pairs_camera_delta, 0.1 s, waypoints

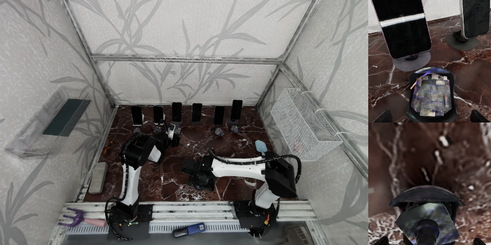R 83 328 780, -4 63 77, 97 22 -13, 81. L -66 72 991, 37 -47 80, 91 33 -23, 80. Camera 854, 3 -63 -78

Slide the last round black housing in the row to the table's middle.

R: position x=-2 y=+9 z=+11 rotation rx=-0.2 ry=+1.2 rz=-0.5 grip=-1 | L: position x=-4 y=+3 z=-15 rotation rx=-0.3 ry=+0.0 rz=-0.2 grip=+1
